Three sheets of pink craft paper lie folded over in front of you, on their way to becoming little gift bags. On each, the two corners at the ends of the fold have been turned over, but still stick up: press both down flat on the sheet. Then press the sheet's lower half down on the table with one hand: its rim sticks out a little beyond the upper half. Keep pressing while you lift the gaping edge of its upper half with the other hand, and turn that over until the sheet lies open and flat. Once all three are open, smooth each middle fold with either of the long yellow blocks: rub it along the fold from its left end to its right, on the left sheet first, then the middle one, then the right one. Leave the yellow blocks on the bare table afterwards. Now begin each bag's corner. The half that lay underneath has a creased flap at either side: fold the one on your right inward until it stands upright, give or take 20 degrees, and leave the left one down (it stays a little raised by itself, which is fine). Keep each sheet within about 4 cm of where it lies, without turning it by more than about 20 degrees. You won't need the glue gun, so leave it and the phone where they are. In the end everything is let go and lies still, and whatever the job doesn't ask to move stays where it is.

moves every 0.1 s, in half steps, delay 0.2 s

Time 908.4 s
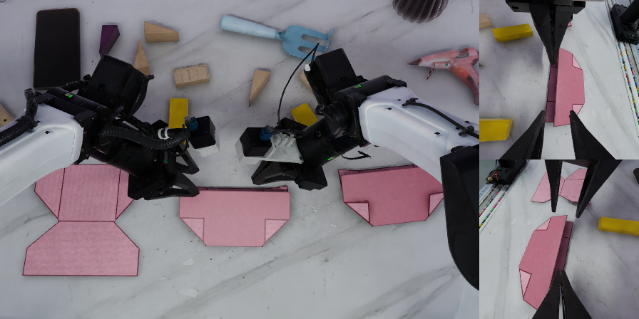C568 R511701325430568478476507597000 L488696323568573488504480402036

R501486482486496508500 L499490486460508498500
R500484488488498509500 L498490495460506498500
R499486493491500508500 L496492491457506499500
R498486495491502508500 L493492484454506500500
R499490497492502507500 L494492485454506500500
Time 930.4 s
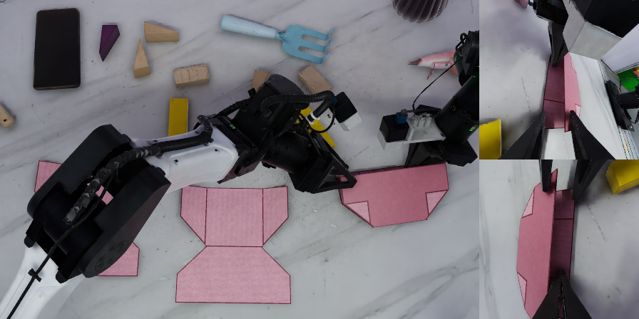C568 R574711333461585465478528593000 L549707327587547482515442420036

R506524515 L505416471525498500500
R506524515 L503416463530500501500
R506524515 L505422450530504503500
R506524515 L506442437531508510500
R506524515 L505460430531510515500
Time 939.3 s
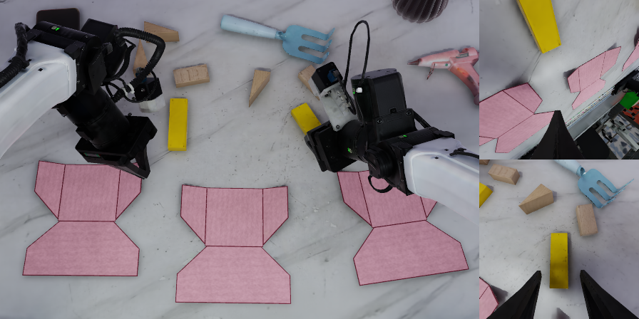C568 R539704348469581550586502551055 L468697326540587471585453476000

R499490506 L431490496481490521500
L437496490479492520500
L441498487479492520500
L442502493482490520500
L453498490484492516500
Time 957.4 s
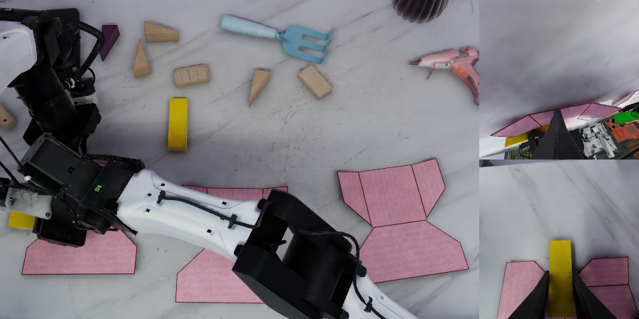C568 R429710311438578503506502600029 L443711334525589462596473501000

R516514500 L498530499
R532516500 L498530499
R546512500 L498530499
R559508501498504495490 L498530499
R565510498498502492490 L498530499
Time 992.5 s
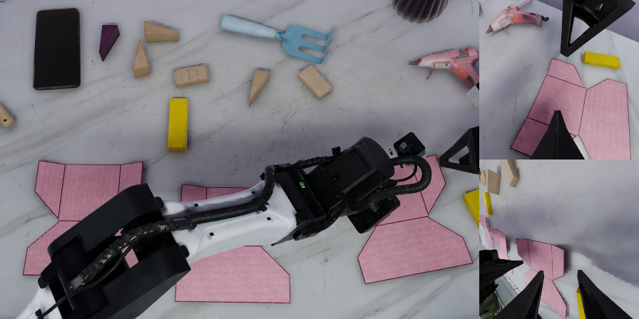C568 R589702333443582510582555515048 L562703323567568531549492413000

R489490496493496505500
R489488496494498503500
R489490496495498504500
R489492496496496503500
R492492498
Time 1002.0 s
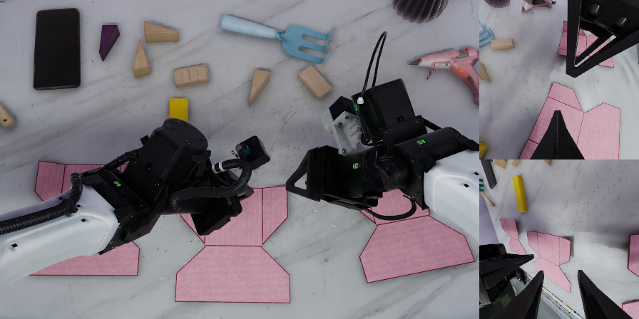C568 R527694318444582511583556499048 L507695318571567522536492407000

R488522514509506500500 L477520476496510500500
R489526508507504499500 L476526477496508500500
R490524506507504499500 L479524481497508498500
R490520506506504501500 L481524480497506498500
R489518508506504501500 L483522481497506498500
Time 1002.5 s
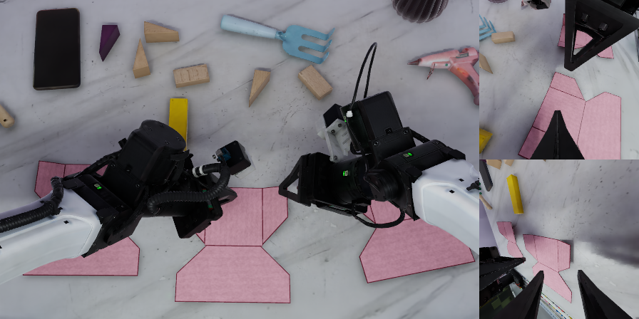C568 R526698318444582513582557497048 L502697317571567520534492406000

R489518508506502501500 L483522481497506498500
R490518506507502499500 L482522483496506500500
R493512505507502499500 L487520483496506500500
R493506505507502499500 L489518482496506500500
R493504505 L493518480493504501500
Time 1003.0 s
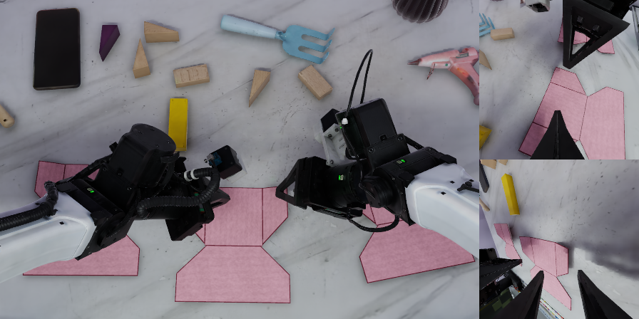C568 R525701319444582514582557496048 L500699317572566520533493406000

R495504504 L491518479493504501500
R495504502 L490518481493504501500
R496504503 L490518481493504501500
R496502503 L493516484493502501500
R498500503 L496510491
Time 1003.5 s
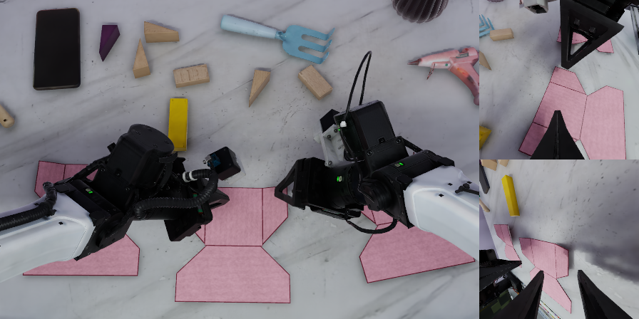C568 R524702319444581516582557496048 L499699316573566519531493405000

L498504495
L499504497
hold
hold
hold
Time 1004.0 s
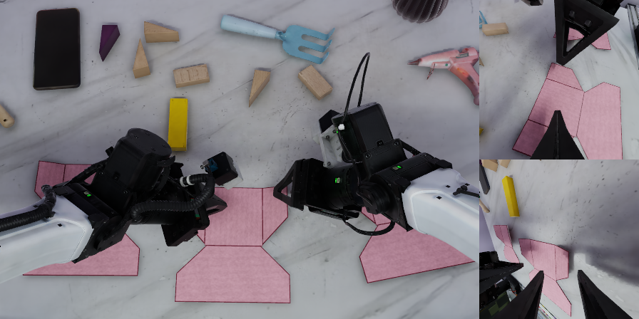C568 R524702319444581517582557497048 L499700314573566517530491405000

R496516500500498500500 L495528502
R493534501500496500500 L489552503
R491538500 L489562503
R490530501 L496552503
R493512505 L501532503506502497500
R493500508 L499524502509502496500
R499500506 L495522497
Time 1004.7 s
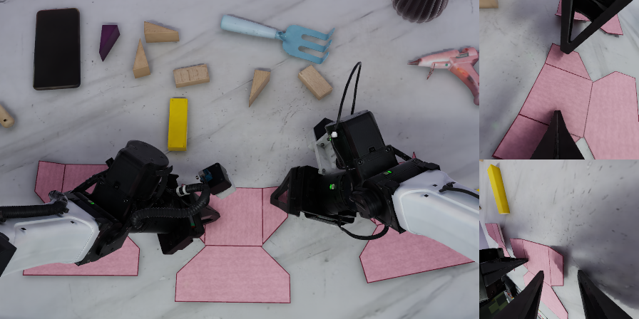C568 R523708318445582515583556497048 L496710314572568516532488406000

L493522496
R490504501 L490522497499500506500
R478504502 L491522495498498508500
R469500501 L490522494496498507500
R468494505 L490522494495498509500
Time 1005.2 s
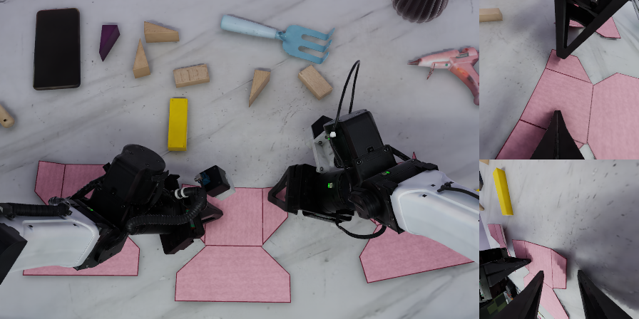C568 R522708319444581516582557499048 L497710314575564518530491405000

R471484507 L490522494495498509500
R475474509 L490522494495498509500
R475464511 L490522494495498509500
R475460511 L490520494493498508500
R475462509 L490520494493498508500
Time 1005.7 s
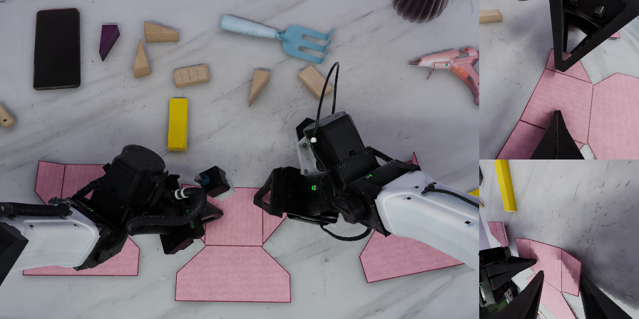C568 R516707318444582515583557499048 L497710314575563518529492405000

R475466507 L490520494493498508500
R480472507 L490520494493498508500
R483478509 L490520494493498508500
R487480511 L490520494493498508500
R490482510 L490520494493498508500
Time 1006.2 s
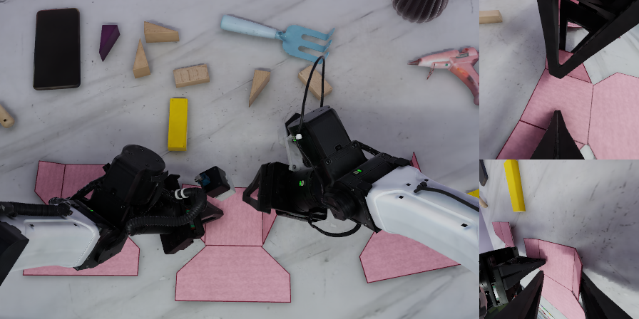C568 R512704318445582515583556498048 L497710314575563518529492405000

R491482511 L490520494493498508500
R491482511 L490520494493498508500
R491482511 L490520494493498508500
R491482511 L490520494493496508500
R504474509 L490520494493496508500
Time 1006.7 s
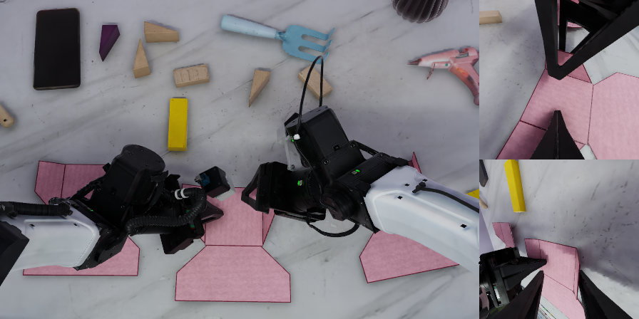C568 R512704318445582515583556498048 L497710314576563518529492405000

R520468505 L490520494493496508500
R527448501 L505490507493496508500
R525426500 L522462522493496508500
R516436500 L519452522493496508500
R510464494 L516448516
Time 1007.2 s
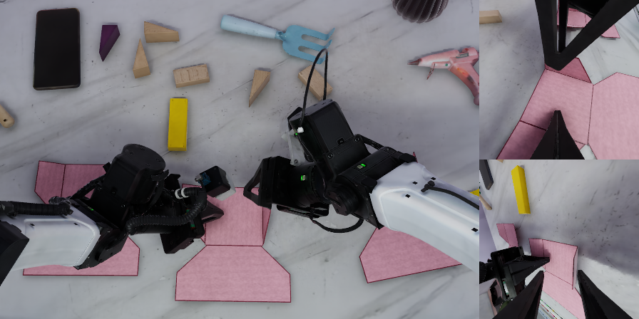C568 R513699319445582516583556497048 L498710315575564517529492405000

R511494488 L509448505
R511504488 L511444504
R508500493 L517436510507500492500
R507498495 L521430516510500490500
R506498497 L521428516510500490500
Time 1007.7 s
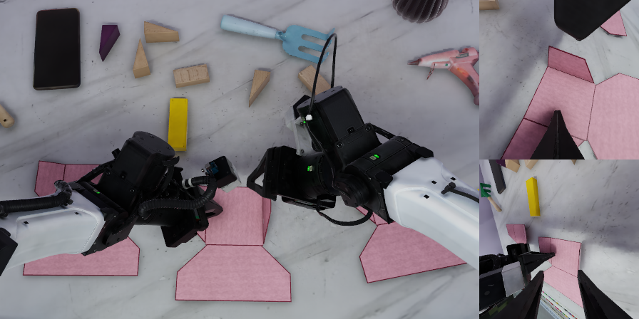C568 R514693319445582517583556498048 L497709315569571514532488406000

R505498498 L521430516510500490500
L522436515511500488500
L522444515511500488500
L522446515511500488500
L522448515511500488500
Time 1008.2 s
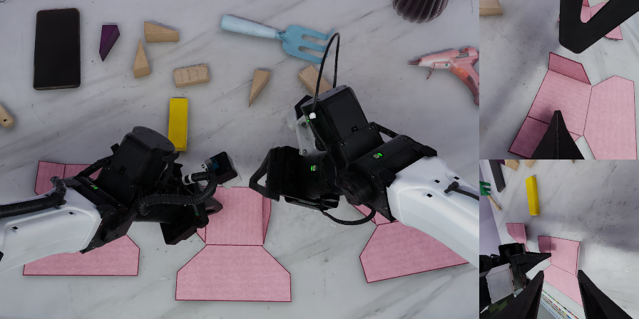C568 R515692319444581516582557499048 L497706316569571514532488406000

R501504498 L522448515510500487500
R501504498 L519452515509500489500
R501504498 L515464513507500492500
L509482505
L504496497
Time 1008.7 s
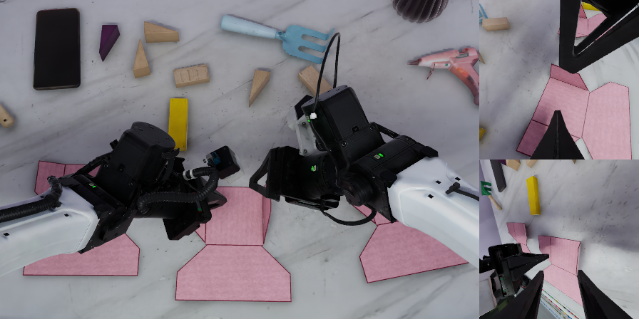C568 R515692319444581516582557499048 L499701317571568517532491406000

hold
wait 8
R498518503 L495518493
R497538505 L491532488
R497556505 L487546483
R495566509498502499500 L485554482
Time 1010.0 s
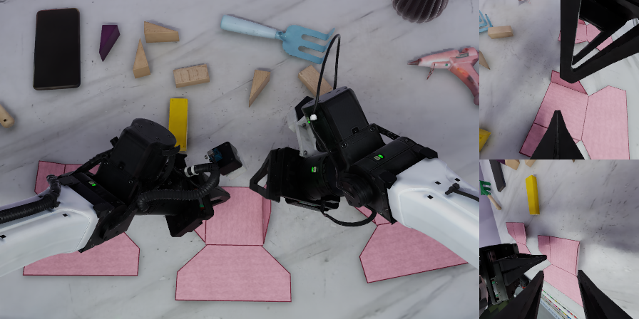C568 R515693319444581516582557499048 L500700317572567518532491406000

R495548509 L491556492
R494526510 L497558498
R493508512 L492554498
R497506510 L487550495
R499510506 L489536496
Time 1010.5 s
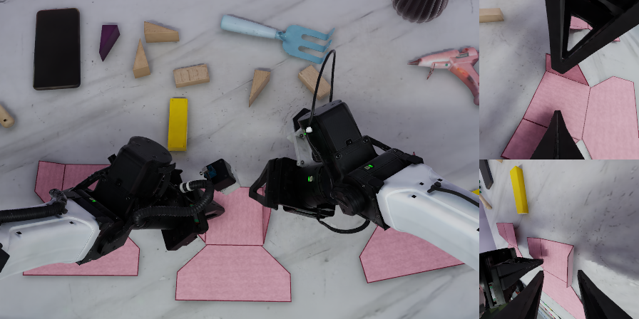C568 R515701319444581516582557499048 L498708314572567517531490406000

R501510503 L493524501
R487510502 L492524498
R478506502 L490524497
R472502505 L489524496
R467494506 L490524497
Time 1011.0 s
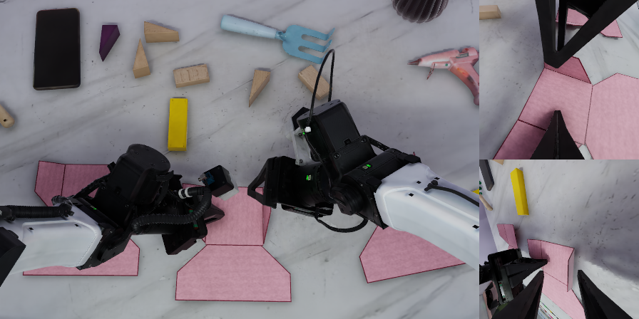C568 R514702319444582516582557498048 L498710314573566518531491405000

R469488510 L489524496
R473488512 L489522496497500505500
R481490510 L488522493496500507500
R483490509 L486522492495498509500
R485488510 L485522494493498508500
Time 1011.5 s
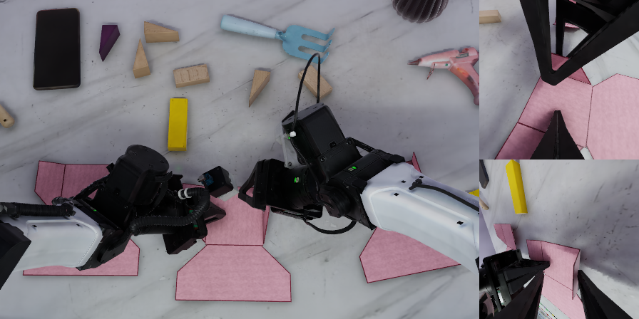C568 R511703319445582515583556497048 L498710314575564518529492405000

R487488511 L488520493493498508500
R486488508 L488520493493498508500
R489488508 L488518493495496509500
R511480504 L490518494495496509500
R533474503 L490518494493496508500
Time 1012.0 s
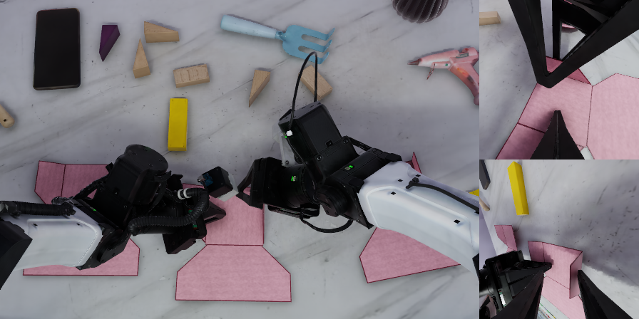C568 R510703320445582516583556497048 L498710314576563517528492404000

R538450501 L505488507493496508500
R536426497 L522460522495496509500
R522438494 L520450521495496509500
R513462489 L515446518
R516492484494496499500 L513442510
